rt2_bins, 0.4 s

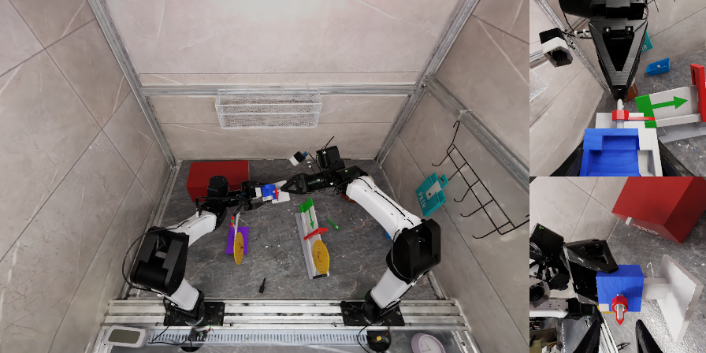R 352 -15 268, 9 87 -48, 51 -46 -73, 34. L 352 57 241, 25 -97 -7, -84 -18 -51, 56. Camera -116 60 901, 64 0 -77, 0 -100 0

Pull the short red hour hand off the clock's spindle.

0 128 144 119 128 128 129 162 128 128 128 128 128 128 213
